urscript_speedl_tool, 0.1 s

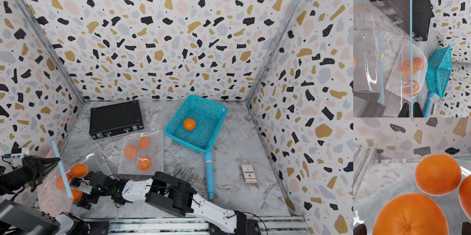R -411 750 198, -94 34 2, 3 0 100, 94. L -443 573 257, 44 49 75, 41 -86 32, 3. Camera 792, 2 77 64, 100 -2 0

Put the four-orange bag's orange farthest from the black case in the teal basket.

speedl(in_tool([0.004, -0.003, 0.022, 0.00, 0.00, 0.00]), a=5) # right
rq_move(0) # right
speedl(in_tool([0.000, 0.000, 0.000, 0.00, 0.00, 0.00]), a=5) # left
rq_move(255) # left
